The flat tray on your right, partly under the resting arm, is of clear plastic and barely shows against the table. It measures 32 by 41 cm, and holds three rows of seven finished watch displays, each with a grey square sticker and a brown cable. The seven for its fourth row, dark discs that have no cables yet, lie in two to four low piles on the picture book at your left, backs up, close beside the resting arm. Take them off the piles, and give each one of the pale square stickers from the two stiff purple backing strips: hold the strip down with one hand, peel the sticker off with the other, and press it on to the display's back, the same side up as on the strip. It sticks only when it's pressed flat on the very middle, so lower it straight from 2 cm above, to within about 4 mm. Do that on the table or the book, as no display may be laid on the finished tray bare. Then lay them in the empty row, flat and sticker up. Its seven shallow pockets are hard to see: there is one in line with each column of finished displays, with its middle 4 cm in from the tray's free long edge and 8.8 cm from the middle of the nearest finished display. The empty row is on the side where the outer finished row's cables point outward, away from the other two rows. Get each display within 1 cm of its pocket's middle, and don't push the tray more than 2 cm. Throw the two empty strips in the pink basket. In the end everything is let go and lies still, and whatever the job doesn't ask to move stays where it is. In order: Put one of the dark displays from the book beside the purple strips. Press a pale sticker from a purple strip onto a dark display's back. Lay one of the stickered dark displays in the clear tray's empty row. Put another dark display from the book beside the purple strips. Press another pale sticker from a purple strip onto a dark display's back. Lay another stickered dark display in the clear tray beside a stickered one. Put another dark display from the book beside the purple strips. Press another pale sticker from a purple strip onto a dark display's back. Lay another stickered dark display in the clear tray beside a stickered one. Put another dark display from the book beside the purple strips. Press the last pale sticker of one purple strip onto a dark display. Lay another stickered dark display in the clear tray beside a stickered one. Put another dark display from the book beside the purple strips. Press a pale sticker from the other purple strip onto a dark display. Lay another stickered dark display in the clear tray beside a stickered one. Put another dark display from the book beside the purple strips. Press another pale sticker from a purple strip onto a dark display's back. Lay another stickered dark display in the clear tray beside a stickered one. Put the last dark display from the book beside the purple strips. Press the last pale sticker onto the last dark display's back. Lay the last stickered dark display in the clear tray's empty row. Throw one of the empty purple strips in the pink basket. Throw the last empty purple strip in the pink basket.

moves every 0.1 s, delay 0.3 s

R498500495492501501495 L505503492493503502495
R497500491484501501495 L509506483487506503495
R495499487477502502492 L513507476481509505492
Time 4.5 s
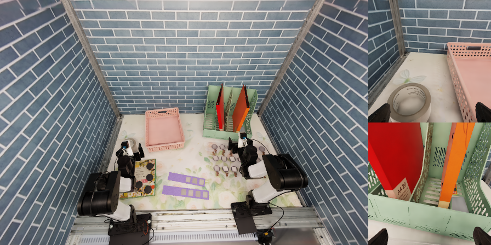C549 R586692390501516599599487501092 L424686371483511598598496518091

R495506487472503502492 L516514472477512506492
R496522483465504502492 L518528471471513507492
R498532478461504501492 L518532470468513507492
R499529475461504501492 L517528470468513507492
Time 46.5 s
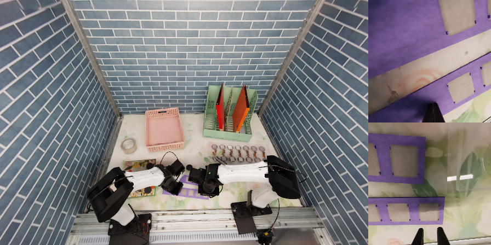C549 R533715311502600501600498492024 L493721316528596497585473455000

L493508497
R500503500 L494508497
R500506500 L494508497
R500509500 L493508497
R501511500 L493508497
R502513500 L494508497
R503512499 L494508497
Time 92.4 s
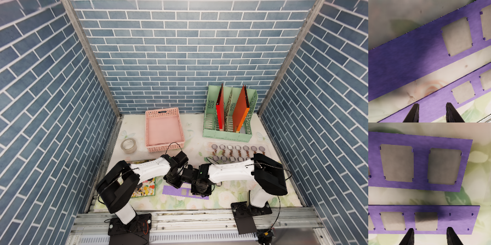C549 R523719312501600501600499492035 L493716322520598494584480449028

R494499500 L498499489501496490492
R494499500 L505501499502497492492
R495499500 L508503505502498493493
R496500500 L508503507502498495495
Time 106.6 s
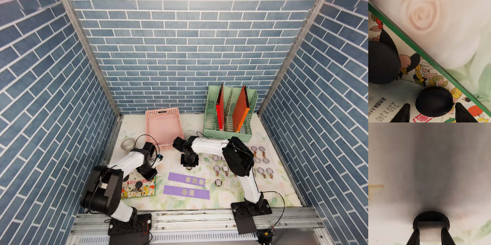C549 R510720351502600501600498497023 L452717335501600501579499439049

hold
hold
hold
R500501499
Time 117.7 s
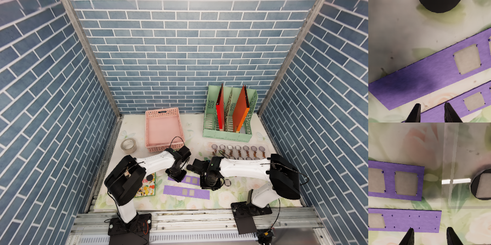C549 R534713318501600500600499497035 L493715330512599496584487447024

R469507495501504502500 L488501484501495490492
R466510494501503502500 L484504481500495491494
R471508496502503502500 L489502486500496492495
R475507499502503503500 L497504495501497494495
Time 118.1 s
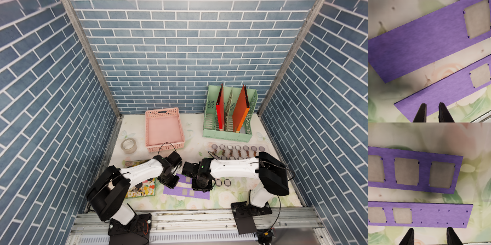C549 R523713316500600500600500495035 L486715322520598496585481451012

R480508500502503503500 L502507500502499495495
R483509500502502502500 L502508502502499496500
R486506501 L502506502501499497500
R488502501 L502506502
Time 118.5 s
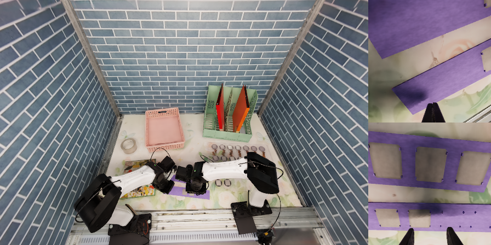C549 R517717314500600500600500494035 L481717317525597496586476454000

R490499502 L501507502500499498506
R491498502 L500508501
R492498502 L499509500
R492498502 L498508499
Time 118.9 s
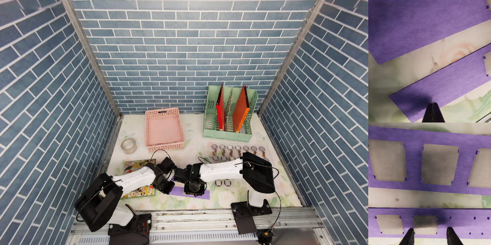C549 R515720313500600500600500493035 L482719317526596497585475454000

R494499502 L496507499
R497500502 L496506499
L496506499
L496506499
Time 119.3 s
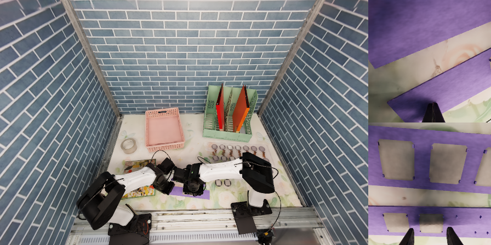C549 R513719313498600501600502493035 L482721317527596496585475454000

L496506499
L496506499
L496506499
L496506499
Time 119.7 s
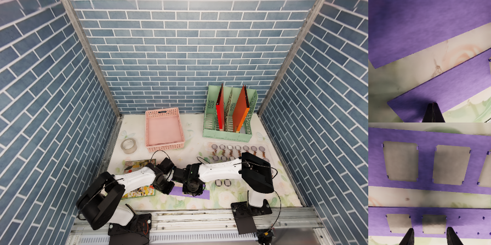C549 R512719314498600502600502492035 L482721317528596496585474455000

L496506499
L496506499
L496506499
L496506499
L496506499
L496506499
R502503499499500499500 L496506499
R503507499499500497500 L496506499
R504508499499500497500 L496506499
R504507499 L496506499
R503504499499500498500 L496506499
R503504499 L496506499
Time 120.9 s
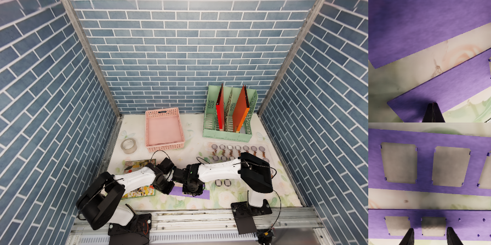C549 R513720314500600502600500492035 L482721317528596496585474455000

R503506499 L496506499
R503505499499500498500 L496506499
R503505499 L496506499
R503504499 L496506499
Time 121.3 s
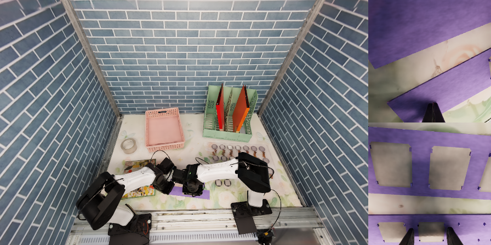C549 R513722314502600501600498492035 L482721317528596496585474455000

R503504499 L496506499
R503505499 L496506498
R503505499499500498495 L496506499
R503504499499500498495 L496506499
R504504499499500498492 L496506499
R505504499499500498492 L496506499
R506504499499500498492 L496507498
R506504498499500498492 L496506498
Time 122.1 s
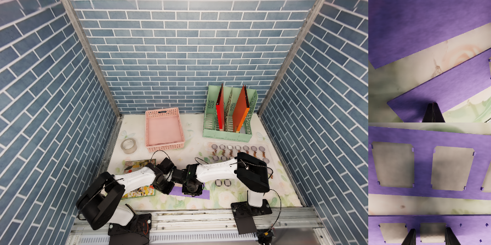C549 R513722314502600501600498492030 L482721317528596496585474455000

R505504499499500498492 L496506499
R505504498499500498492 L496506499
R505504499499500499495 L496506499
R505504498499500499506 L496506499
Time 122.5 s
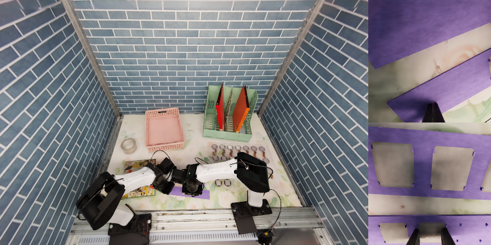C549 R513722314502600501600498492023 L482721317528596496585474455000

R505504499 L496506499
R505504499 L496506499
R504504499500500503500 L496506499
R504503499500500507500 L496506499
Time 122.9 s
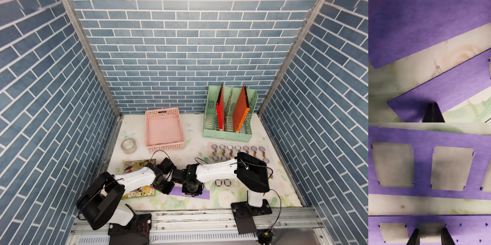C549 R513722314502600501600498492023 L482721317528596496585474455000

R503503499501500511500 L496506499
R502502498500500513500 L495506498
R502500498499500509500 L496506498
R502498498499500505500 L496506499
R502493498498499500500 L496506499
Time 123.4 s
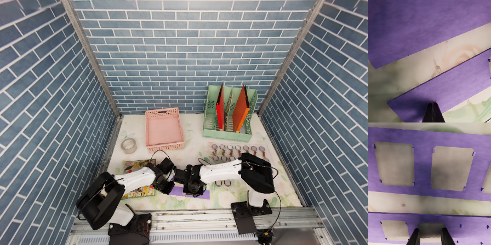C549 R513722314495600503600506492023 L482721317528596496585474455000

R502488498498499497500 L496506499
R501480498497500492500 L496506498
R499473498497500488500 L495506498
R500477499498500490500 L495507498
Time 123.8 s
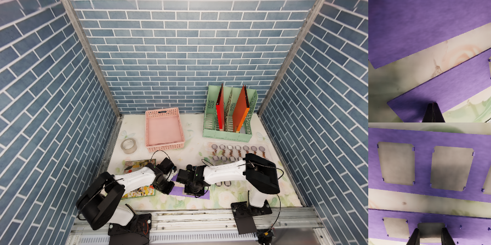C549 R513721314491599504599510492023 L482721317528596496585473455000

R506485498498500493500 L495506498
R512492496499500495500 L495506498
R508493497 L495506498
R503493499 L495507498
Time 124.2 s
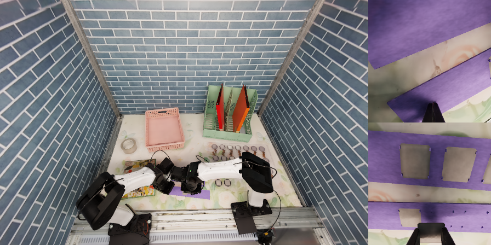C549 R511716314499600502600502492023 L482721317528596496585473455000

R502493499 L495506498
R500493500 L495506499
R498493500 L495506498
R497494501 L495507498
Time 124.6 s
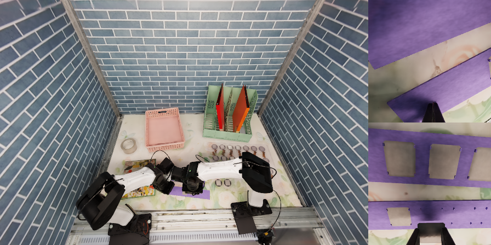C549 R513716314503600500600497492023 L482721317528596497585473455000

R497494501 L495506498
R496494502 L495506498
R497495502 L495506498
R498498501 L495506498
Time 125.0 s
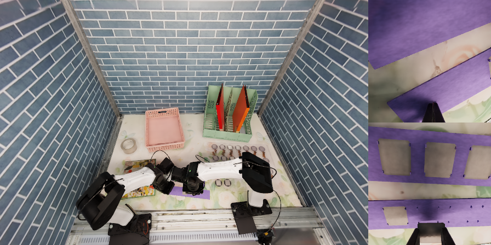C549 R514716313504600500600496492023 L482721317528596497585473455000

L495506499
L495506498
L495507498
L497499499
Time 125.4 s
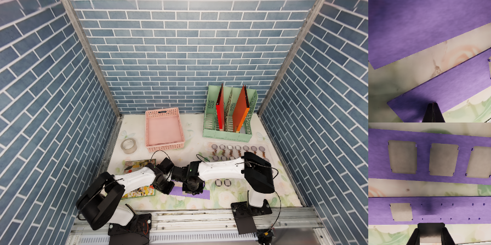C549 R513715313502600501600498492023 L482721317528596496585473455000

L499492500
L499485500
L498477501
R499499515 L489471509503501503500
R498497529500499500500 L479468514503503505500
R497495542 L467477518503505508540
R498497548499497499500 L459487519503508511540
R501502545499495496500 L455494517502510512532
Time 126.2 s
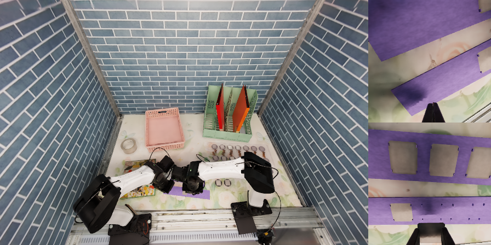C549 R513714315501600501600499492023 L481715318527596496585474455000

R504505531498494495500 L466496512501510510511
R504505530498494496500 L466497514502511510505
R504504531498494496500 L467497515502511509500
R503505534498495497500 L467496516502510509500
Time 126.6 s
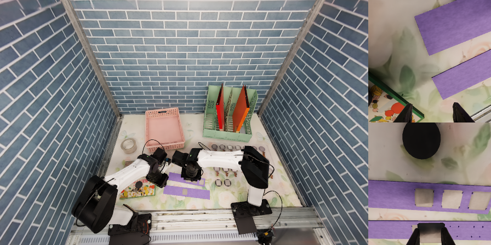C549 R510711330498600503599502490023 L470711325519598498587483453046

R502506530498496497500 L470497515502509509500
R503507521497496496500 L477497511502508507500
R503509516497496496500 L481499509501507506500
R503510514497496497500 L484500508501506505500
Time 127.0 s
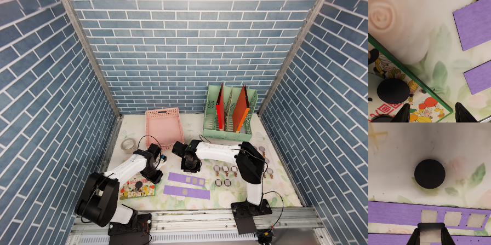C549 R510709340499600503600502492023 L461711330511599498584490447049

R504511512497497497500 L486500508501505504500
R504511511497498497500 L488500507502504503500
R502511511498498497500 L489499508502504503500
R502511510498498498500 L490500509502504503500
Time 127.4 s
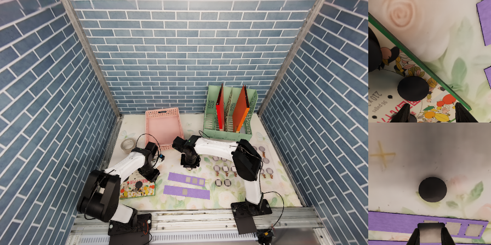C549 R510709346500600503600501495023 L456712332505600498582494443049

R502512511498498498500 L490501509502503503500
R503511510498499498500 L491500509502503502500
R502510508498499498500 L493498508503502502500
R502510505498499498500 L495497506502502501500
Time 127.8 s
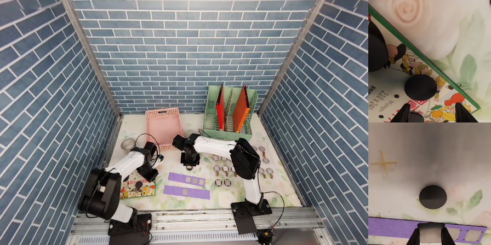C549 R510710348500600502600500496023 L454713333503600497581496441049

R502509503498499498500 L497497505
R502509503498499498500 L497497505
R502510503498499498500 L497497505
R502508502 L497497505
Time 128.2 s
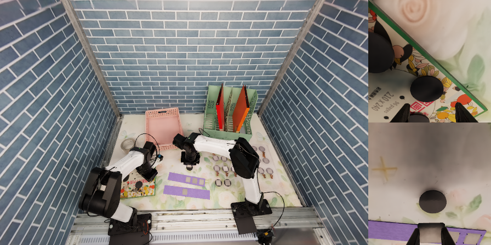C549 R510710350500600502600500496023 L453714333502600498580497440049

R501505501 L498497504
L499498502
hold
hold
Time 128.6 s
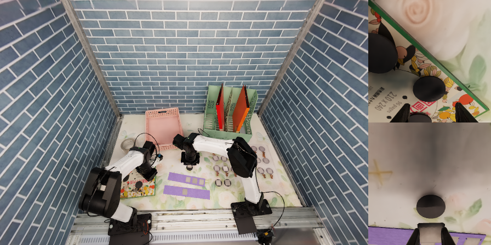C549 R511713350502600501600498497023 L452713334502600499580498440049

hold
hold
R500505500 L499507500
R500509501 L499513500
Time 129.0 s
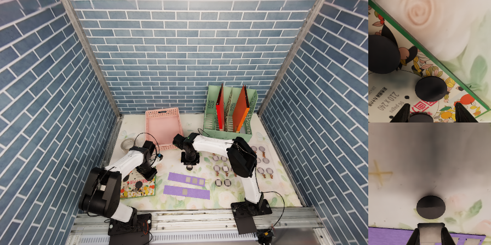C549 R511713351502600501600498497023 L452713335501600499579498439049

R500511502 L499516500
R499513502 L499517497
R500514501 L499514496
R500515499 L499511496
R502513498 L499510495
R502513498 L499510494
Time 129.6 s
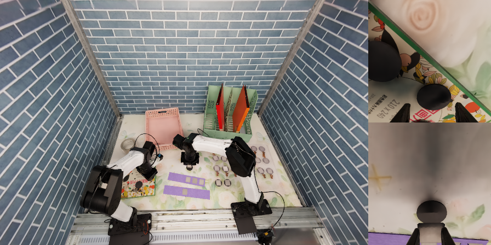C549 R510715352502600501600498497023 L452715336502600500579499439049

R502513498 L499511493
R502515498 L498511493
R502513498 L498510493
R502510498 L499508493
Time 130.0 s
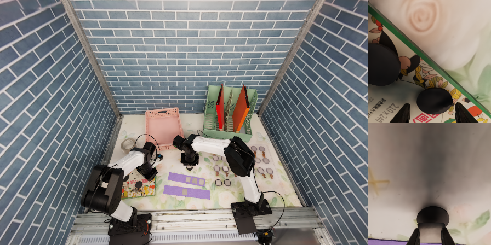C549 R510717352502600501600498497023 L452717336502600501579499439049

R502507498 L499507493
R502505498 L499507493
R503505498 L499507493
R503505498 L499505494
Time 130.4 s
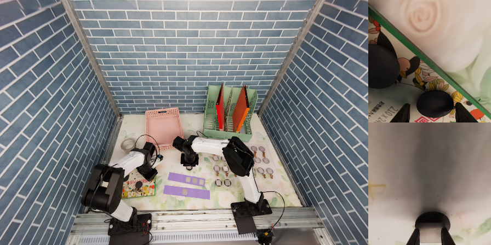C549 R510719352502600501600498497023 L452718336502600501579499439049

R502505498 L500503496
R501503498 L500501498
hold
hold
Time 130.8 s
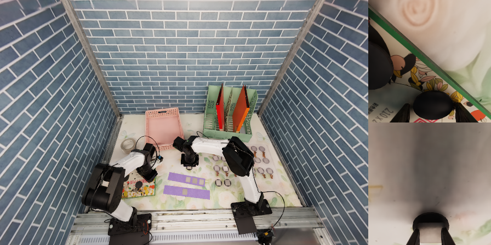C549 R510720352502600501600498497023 L452719335501600499580498439049

hold
hold
hold
hold
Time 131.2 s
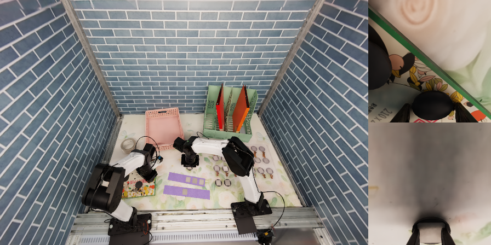C549 R511721351502600501600498497023 L452719334501600499580498439049

hold
R500501500499500499500
R501503499
R501506499499500498500
R502507499
R502507499 L500500500501500500495
R501506499 L500500500501500500495
R501506499 L500499500500500500492
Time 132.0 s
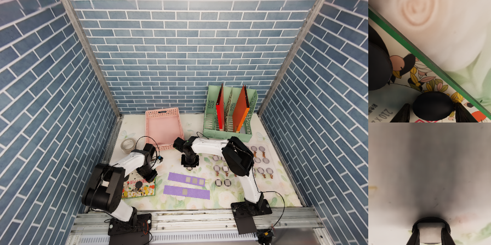C549 R511721351502600500600498497023 L452719335501600499579498439049

R501506499 L501499500500500499492
R501506499 L501499499500500499492
R501506499 L501499499500500499492
R501506499 L501499499500500499495
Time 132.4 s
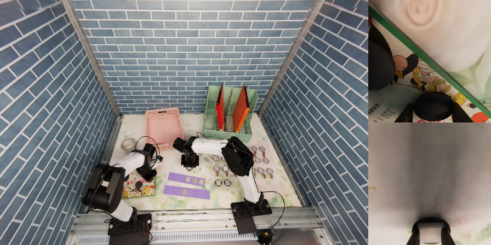C549 R511721351502600500600498497023 L451719335500600500579500439041

R501505499 L501499499500500499495
R502505500 L501499499500500499506
R502505500
R501502500 L501496500
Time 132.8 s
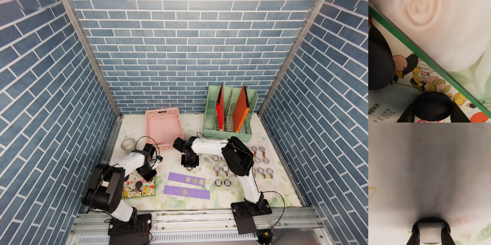C549 R511721351502600500600498497023 L451719335500600500579500439038

R501498499 L500493501
R500491500 L500483501
R500485500 L500474502
R500478501500500500500 L500469505
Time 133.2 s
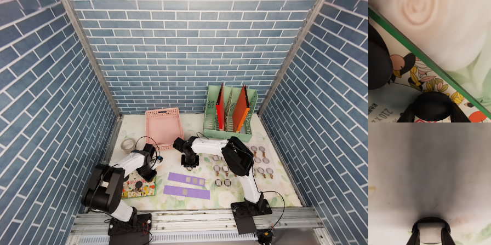C549 R511721351502600500600498497023 L451719334501600500579499439038

R499471502501500501500 L501469505
R498472502 L500479503
R497475502502500503500 L499488501
R498478501502500503500 L499494501
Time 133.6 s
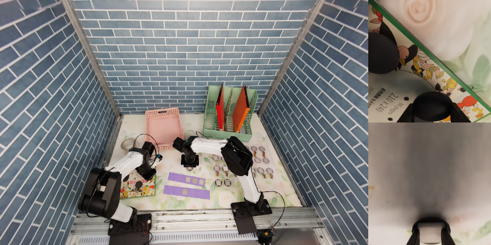C549 R511721351504600499600496497023 L452713334502600500580499439038

R498479502502500503500 L500495503
R498479502502500503500 L500495505
R498479502502500503500 L500495506
R497479502503500504500 L501496506
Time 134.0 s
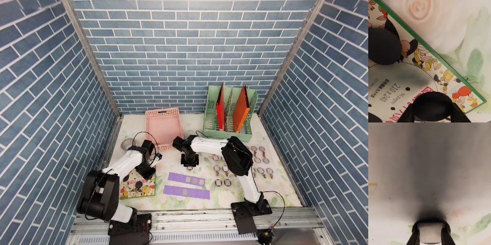C549 R511719351505600498600495497023 L451710334501600499580498439038

R496482503503500504500 L500497505
R497488502502500503500 L500499502
R498497501
R500503500
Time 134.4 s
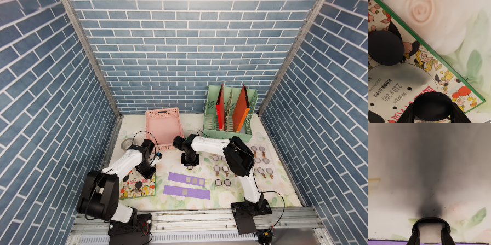C549 R511716351503600499600497497023 L452709335502600500580499439038

R500503500
R500503500
R500503500
R500503500
R500503500
R500503500
R500503500
R500503500
R512502496 L512500504
R523502491 L524500507
R536501487 L536501511
R540493487 L542502512
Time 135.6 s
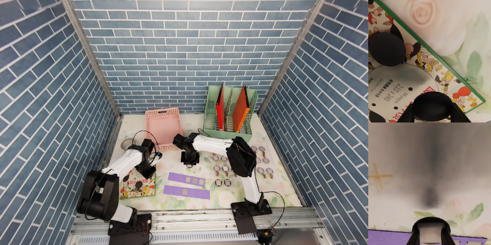C549 R511714351501600501600499497023 L452709335502600500580499439038

R537489489503499503500 L542503512499496501500
R536491489503498504500 L542502513500495500500
R537494488502498503500 L543502512500495500500
R539496488502498502500 L542503511499495500500
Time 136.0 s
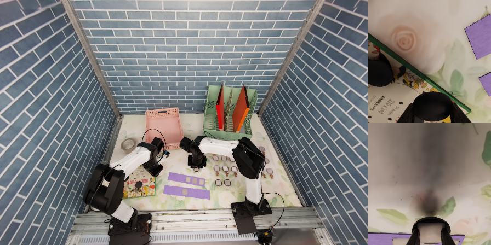C549 R523715346505600498600495496023 L463708338501600500577499436038

R539496488502498502500 L542503511499495501500
R539497487502498502500 L542504510498495501500
R539497487502498502500 L541504509498495501500
R539498486502498501500 L541504508498496501500
